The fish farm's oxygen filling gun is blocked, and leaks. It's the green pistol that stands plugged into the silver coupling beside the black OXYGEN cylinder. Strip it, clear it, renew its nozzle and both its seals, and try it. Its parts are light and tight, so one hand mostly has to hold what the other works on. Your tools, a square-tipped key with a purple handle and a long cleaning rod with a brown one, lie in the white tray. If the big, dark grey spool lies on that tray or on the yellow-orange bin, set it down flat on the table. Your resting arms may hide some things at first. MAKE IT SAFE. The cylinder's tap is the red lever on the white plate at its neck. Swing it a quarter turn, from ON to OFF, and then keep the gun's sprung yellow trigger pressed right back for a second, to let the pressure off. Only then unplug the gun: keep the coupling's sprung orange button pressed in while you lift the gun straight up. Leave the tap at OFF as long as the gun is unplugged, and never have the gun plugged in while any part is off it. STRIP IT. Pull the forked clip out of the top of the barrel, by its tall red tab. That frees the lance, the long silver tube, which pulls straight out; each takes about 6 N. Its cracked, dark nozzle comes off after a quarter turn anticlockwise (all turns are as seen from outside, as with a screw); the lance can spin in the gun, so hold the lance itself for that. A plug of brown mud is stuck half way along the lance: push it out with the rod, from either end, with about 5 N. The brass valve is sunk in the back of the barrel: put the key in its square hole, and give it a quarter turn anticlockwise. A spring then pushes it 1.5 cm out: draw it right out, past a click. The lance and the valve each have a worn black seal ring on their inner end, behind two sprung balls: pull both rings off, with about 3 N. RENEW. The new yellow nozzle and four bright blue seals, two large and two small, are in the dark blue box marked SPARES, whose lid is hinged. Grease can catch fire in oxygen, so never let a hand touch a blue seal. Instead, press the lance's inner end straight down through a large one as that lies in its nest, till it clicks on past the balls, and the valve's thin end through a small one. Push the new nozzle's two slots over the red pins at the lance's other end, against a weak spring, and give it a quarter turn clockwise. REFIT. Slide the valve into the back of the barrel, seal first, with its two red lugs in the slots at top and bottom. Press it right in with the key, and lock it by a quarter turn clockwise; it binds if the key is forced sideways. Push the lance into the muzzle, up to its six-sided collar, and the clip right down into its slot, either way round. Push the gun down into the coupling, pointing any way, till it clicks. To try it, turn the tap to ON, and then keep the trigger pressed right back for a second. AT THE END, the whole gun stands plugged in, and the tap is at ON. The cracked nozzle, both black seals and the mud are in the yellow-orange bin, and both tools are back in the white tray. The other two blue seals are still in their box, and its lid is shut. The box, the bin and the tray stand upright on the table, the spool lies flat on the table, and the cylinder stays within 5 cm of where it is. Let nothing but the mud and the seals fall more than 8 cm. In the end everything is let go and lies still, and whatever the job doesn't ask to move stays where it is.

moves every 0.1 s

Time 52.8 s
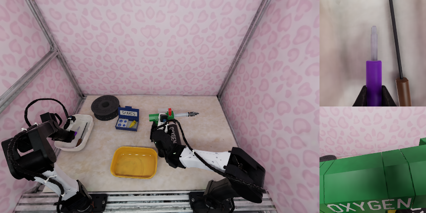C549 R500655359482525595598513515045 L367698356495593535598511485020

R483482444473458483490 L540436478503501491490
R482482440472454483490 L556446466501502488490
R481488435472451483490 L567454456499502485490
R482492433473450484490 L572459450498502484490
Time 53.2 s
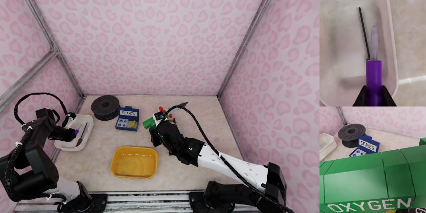C549 R494649343451552570584509553045 L382681347505593536598502482020

R484498436475452485490 L573463447496501483490
R485500438477453488490 L573465447496500483490
R486501452482461491490 L571465448496500483490
R486503464487469493490 L570466448496499483490
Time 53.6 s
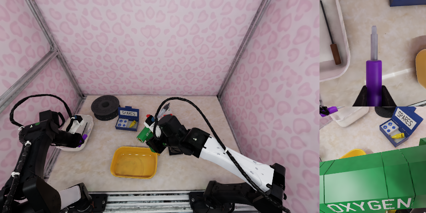C549 R491651328439572532559514580045 L404670333518593533597488479020

R490497481494482498490 L568467449495497483490
R492488495500492502490 L566467450495496483490
R494481501503498505490 L561465454497495485490
R494478504504499506490 L556463459499494488490
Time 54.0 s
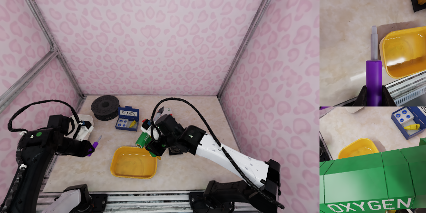C549 R490654324440577522552516584045 L425660318531591527594475477020

R494479504504499506490 L556460467503494487490
R494478504504499506490 L556459475506493486490
R494479504504499506490 L553460479506490485490
R494479504504499506490 L551460484505487484490
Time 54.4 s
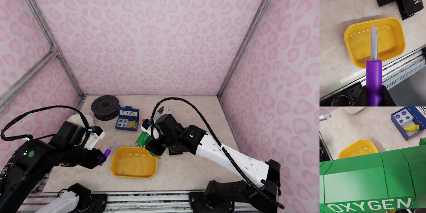C549 R490653325439576523552516584045 L445650305543587525588466468020

R494481503503499505490 L553460485503486481490
R496486502502499504490 L556458484501485479490
R497492501502499503490 L555459484501489479490
R499497500 L553461487500493480490
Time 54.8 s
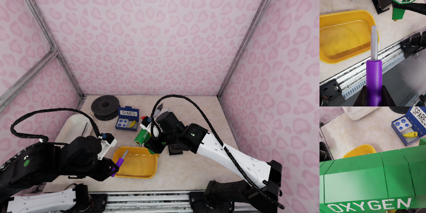C549 R489649326436573524550516585045 L462643293553583519583456465020

L540469502501495484490
L529476513502498487490
L515480517504497489490
L507483513504497491490
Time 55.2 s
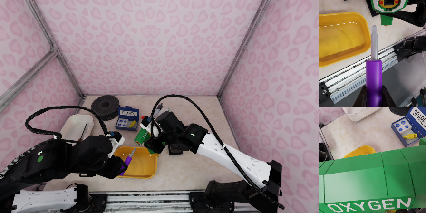C549 R488649326436573524550516585045 L469642295553583519583454470020

L506482508505499491490
R501502499 L505481506505499491490
R501503499 L506481505505500491490
R501504499 L506481505505500491490
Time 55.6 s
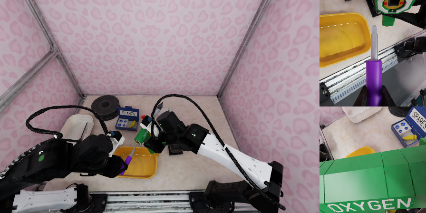C549 R488648326435572525550516585045 L469642295553583519583454470020

R501504499 L506482505505500491490
R501504499 L506482505505500491490
R500503500 L505483504505500491490
L504486503504499493490
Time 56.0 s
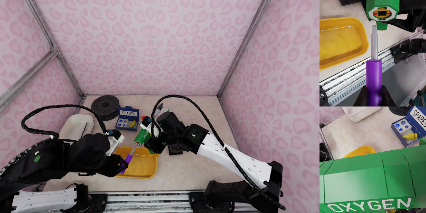C549 R489649326435572524550516585045 L470639296557579521581450468020

L503492503502499496490
L502497502
L502501501
hold
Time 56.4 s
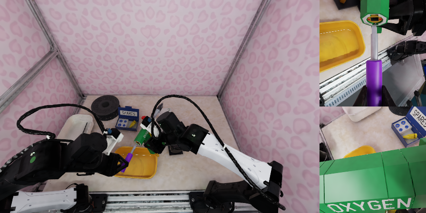C549 R489649326435572524550516585045 L470637296560577523579448468020

hold
hold
hold
hold
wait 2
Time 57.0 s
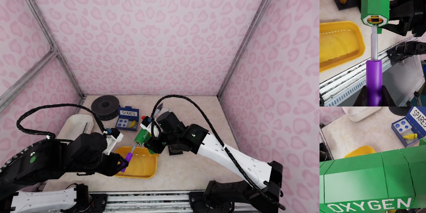C549 R489649326435572524550516585045 L470637296560577523579448468020

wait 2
L500502499
L501503499500502501490
L501503499
L501503499
L501502498
L501502498
L501502498
L501502498
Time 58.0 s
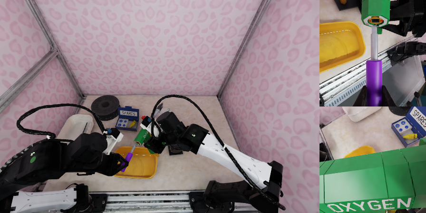C549 R489649326435572524550516585045 L470637296560577523579448468020

L501502498
L501502499
L500502499
hold
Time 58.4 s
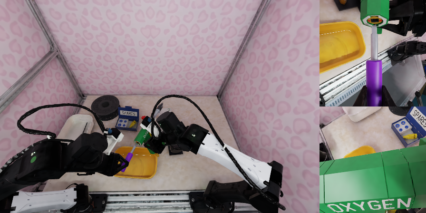C549 R489649326435572524550516585045 L470637296560577523579448467020

hold
hold
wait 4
R499500497
R497499495500499500490
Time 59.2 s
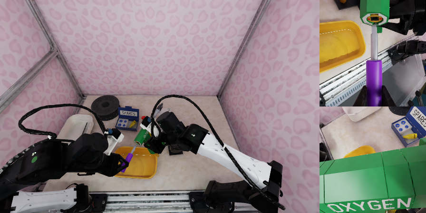C549 R489649326436572524550516585045 L470638296559577523579449467020

R496499493500498500490
R494499490500497500490
R494499489500496500490
R493499489500496500490
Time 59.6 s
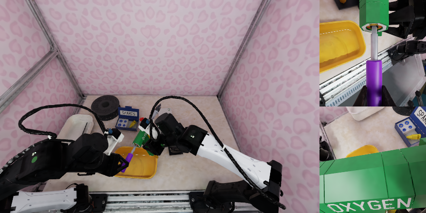C549 R487649323435573523548516587045 L470638296560577522579449467020

R494498493501498501490
R494497495
R495497497502500502490
R496497498502500502490
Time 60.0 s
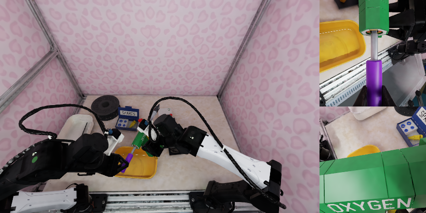C549 R486649322435572523547515587045 L470638296559577522579449467020

R497498498
R498498496
R499498496 L501498500
R500498495 L502498500
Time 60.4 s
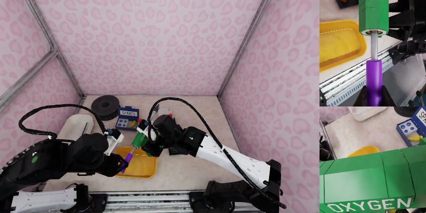C549 R486649322434572523547514587045 L470638296559578522580449467020

R500498496 L502498500
R500497496 L502497501
R501497496 L502497501
R501497495 L502497501
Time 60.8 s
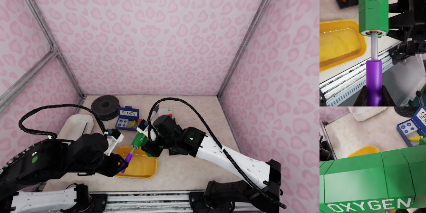C549 R486649322434572523546515587045 L470638296559578522580449468020

R501497496 L502497500
R501497497 L501497500
R500497499 L501498501
R500498498
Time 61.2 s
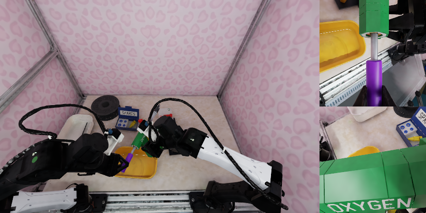C549 R486649322434571524547514587045 L470638296559577522579448467020

R499499498
R499499498
R499499498
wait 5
R496496499500498503490 L502496499500500497490
R493492498501497506490 L505494499499501494490
R490490499503497510490 L507492499498502491490
R487487500504496514490 L510492499497502488490
R484486502506496519490 L511492499496503484490
R482485504507496522490 L512493499495504481490
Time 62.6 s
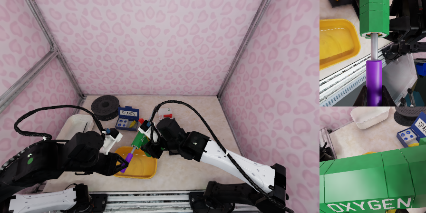C549 R485648322427563526545515588045 L471636295567572519574439470020

R481484505508497525490 L512493499494505478490
R482481505510497527490 L511491499494505476490
R483481505511497527490 L510491498494505476490
R484479505511497527490 L510490498494505476490
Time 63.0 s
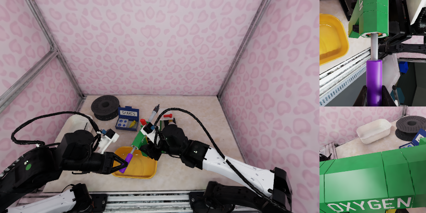C549 R482649322416545530542518589045 L471636295580559514560424475020

R485478506511497527490 L509489499494504476490
R486478506512497527490 L508489499494504475490
R488476504512497527490 L507488499494504475490
R489475503513497527490 L506488499494504476490
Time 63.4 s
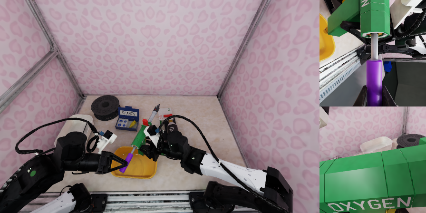C549 R479648324409524534538519591045 L471636295591541510542411481020

R489474502513497527490 L504488500494503477490
R490476501513497527490 L503490500493502478490
R491479499512497525490 L502492500493501479490
R493481498512497524490 L501493501493501479490
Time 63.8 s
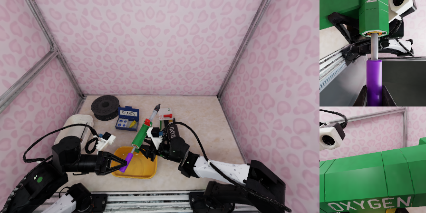C549 R477646325406501535535519592045 L471635295597522507523404487020

R493487498510497519490 L500496502494500482490
R493494498508497515490 L500500502494500486490
R494504498504497506490 L500505504495498494490
R494512497501497499490 L500510506496497500490
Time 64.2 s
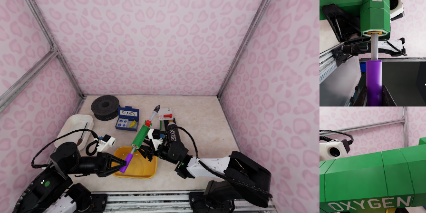C549 R475648326407491535533519593045 L471636295599512507513401494020

R497512497499498494490 L500510505500498505490
R499515498497498489490 L499512504501498508490
R501512498497499488490 L499509503502498510490
R502506499497499489490 L499504501503499510490
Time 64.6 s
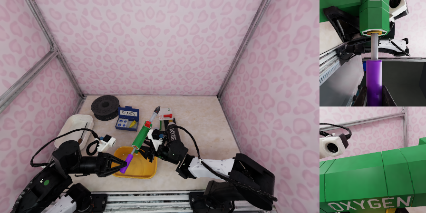C549 R476650326406498535534520592045 L471638295598517506518402493020

R501499501500499493490 L497502499502497508490
R499496503501500496490 L495503497500497505490
R498498503 L493506494499496504490
R497497503502500499490 L491507491498495503490
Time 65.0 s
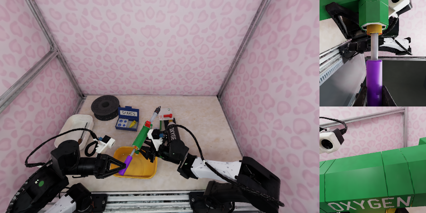C549 R477650325406501535534521592045 L470637293598521506521403492020

R497494503503500500490 L490504487499495502490
R498494504503500500490 L490503485498496502490
R499494506 L492501487499497501490
R500494509502502500490 L495498490500499499490
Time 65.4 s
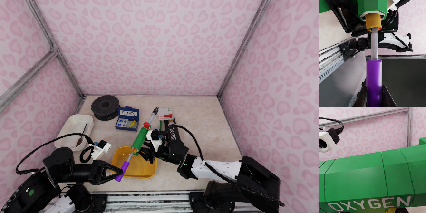C549 R476650323405501532531520593045 L468637288598521507521403489020

R501494511502503500490 L496498494
R500494509502503501490 L497500498
R500494508502503501490 L498501499
R500497505 L498501499
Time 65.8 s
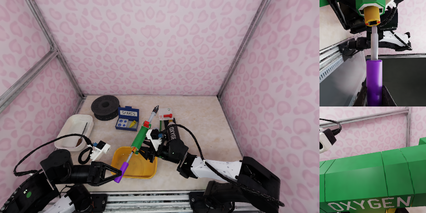C549 R476649324405501532532518593045 L468637287598520507521403488020

R500498504 L498501498
R500500504 L498501499
R500500503 L498501499
R500500502 L499502499
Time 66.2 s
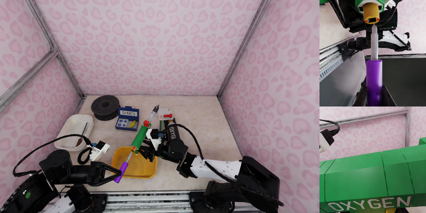C549 R476649325406501533533518593045 L468636287598519507520403489020

L499503499
L499503499
L500503500
hold
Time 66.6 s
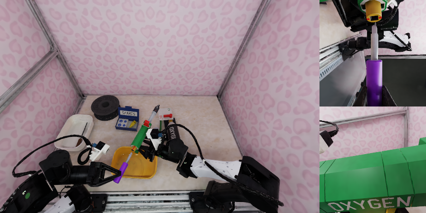C549 R476649325406501534534518592045 L468637287598520508521403490020

hold
hold
L493507494503498504490
L486514487505496508490
L480518487511499512490
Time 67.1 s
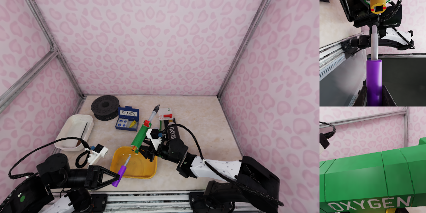C549 R476648325406501534534518592045 L466638282597523506523404488020

L477521495515500516490
L475525519521492521490
L475529520523494524490
L466541532528495535490
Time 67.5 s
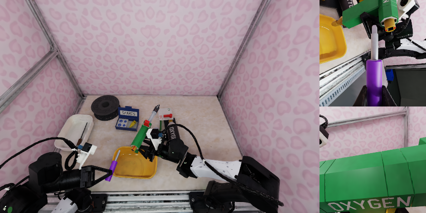C549 R476648325406500534534518592045 L456643292587538532546415476020

L458550542532496545490
L452555550534502553490
L447556556536507560490
L449562555528511558490
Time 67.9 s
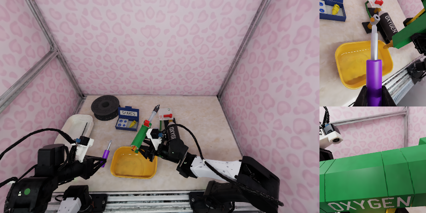C549 R476648325406500534534518592045 L441657308559562552581456461020

L452567552519511554490
L455569551512512548490
L456568550508512543490
L460568547503513537490
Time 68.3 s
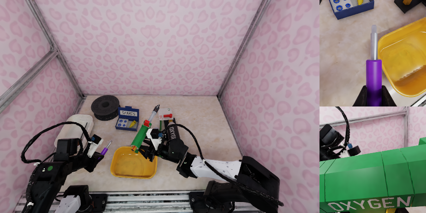C549 R476648325406500534534518592045 L429679321533580550586496450020

L464568543500513532490
L473561532499511523490
L481554522499508515490
L491542511500505507490
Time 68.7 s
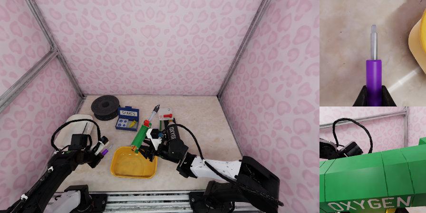C549 R476648325406500534534518592045 L421699328520589540580509441020

L498535504501502502490
L500525498500501500490
L500519493498501499490
L500513492
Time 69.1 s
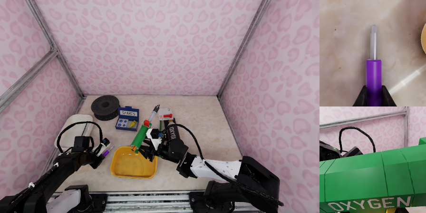C549 R476648325406500534534518592045 L420704330519589541580511440020

L501512489496501499490
L502512488495501499518
L503511488495501499518
L503511488495501499515
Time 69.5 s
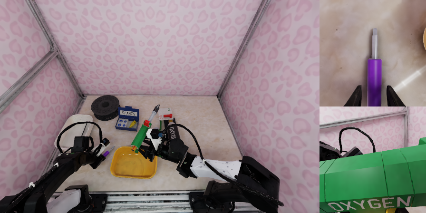C549 R476648325406500534534518592045 L420705330519589541580511440036

L502511488495501499500
L502511488495500499500
L502511488495501499500
L502511489495501499500
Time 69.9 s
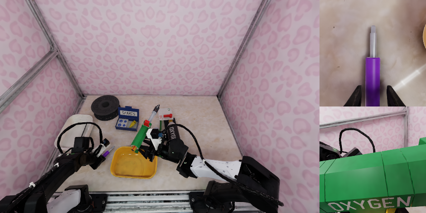C549 R476648325406500534534518592045 L420706328519590540580510440036

L502508492496500499500
L502504495
L502501497
L501501498
L501501498
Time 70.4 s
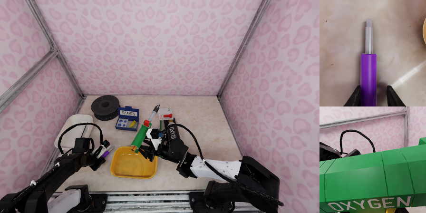C549 R476648325406500534534518592045 L420707327519591538580508440036

hold
hold
hold
hold
R496498510500501501490 L502492492497502498500
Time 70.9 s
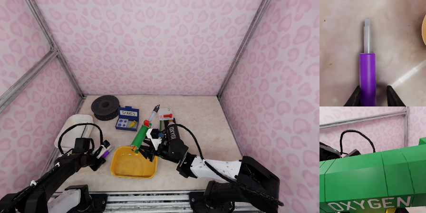C549 R476648326406500534534518592045 L421708326520591537579507440036

R492496519501502502490 L504485483494503497500
R482500542500506500490 L507462494501503494500
R476503560499510499490 L508442510510503491500
R470507572498512498490 L513423538527504483500
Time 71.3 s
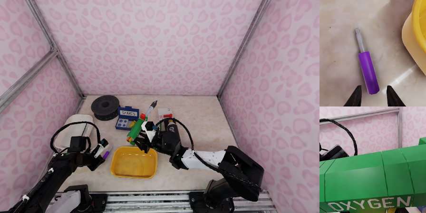C549 R469651340409503540540518590045 L422697326526588540579504439036

R470512575497512497490 L519414556538505477500
R470512576497513497490 L523412561543507473509
R470512576496513496490 L526406564547508471509
R470512575496513496490 L524402561548507472505
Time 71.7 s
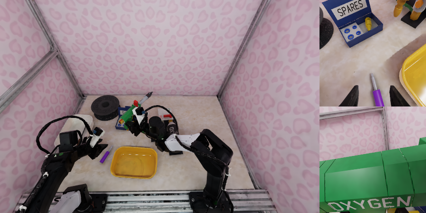C549 R457654365414505551551519584045 L428677342546559566579506439044

R471513574496512495490 L523402555547507474500
R476512560497510496490 L520413544542506477500
R481510545497507496490 L517421537539505479500
R490505523498504498490 L514424532537503481500
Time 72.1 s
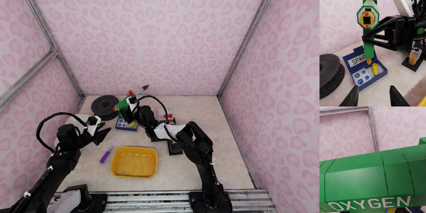C549 R448656384419506558558519579045 L433659356558523578579508439044

R496498510499501499490 L510424530537501482500
R500497502 L508430526533501483500
R500496501 L508438522530501484500
R500497501 L506456516522500489500
